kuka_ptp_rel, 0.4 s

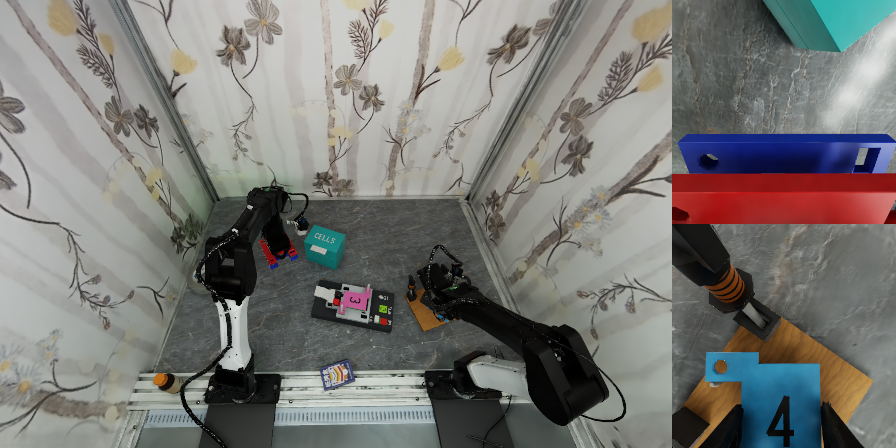R joints 21 70 31 -34 25 54, 233 -291 54, 39 -30 -87, -60 -80 1, 54. L joints -9 124 110 -79 2 52, 404 241 112, -5 0 -100, -88 -47 5, 60. Camera -130 52 908, 63 -1 -78, -2 -100 0

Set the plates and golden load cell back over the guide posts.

R: PTP_REL {A1 -0.11, A2 -1.94, A3 -0.09, A4 -1.26, A5 -1.26, A6 -1.04}
R: GRIP(47.4)
L: PTP_REL {A1 -5.61, A2 -2.99, A3 0.48, A4 -3.46, A5 -0.34, A6 -0.18}
L: GRIP(56.4)
